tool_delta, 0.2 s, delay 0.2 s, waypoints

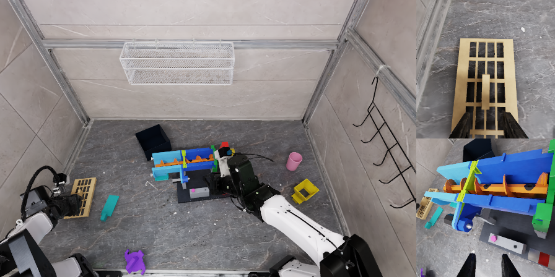R 3 698 408, -62 56 55, 78 48 40, 27. L -510 816 384, -9 74 67, 99 -1 14, 35. Camera 873, 0 76 65, 100 0 0

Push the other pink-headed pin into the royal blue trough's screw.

R484496516484502477499 L505499497499504503499
